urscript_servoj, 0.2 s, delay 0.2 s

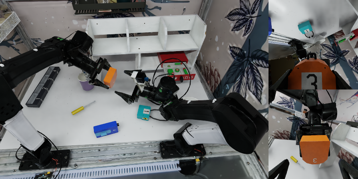R joints 35 63 14 59 -32 -11, 213 -52 247, 39 91 16, 86 -42 29, 95. L joints -32 94 87 -58 47 -97, 248 2 236, -15 -76 -63, 85 -43 31, 70. Camera -227 -69 712, 65 -5 -76, -8 -100 -1
servoj([0.6071, 1.0938, 0.2458, 1.0245, -0.5614, -0.1917]) # right
rq_move(12) # right
servoj([-0.5611, 1.6487, 1.5149, -1.0103, 0.8192, -1.6924]) # left
rq_move(76) # left

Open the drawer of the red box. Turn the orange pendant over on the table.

servoj([0.6477, 1.1698, 0.2995, 1.1061, -0.5286, -0.2067]) # right
rq_move(9) # right
rq_move(182) # left
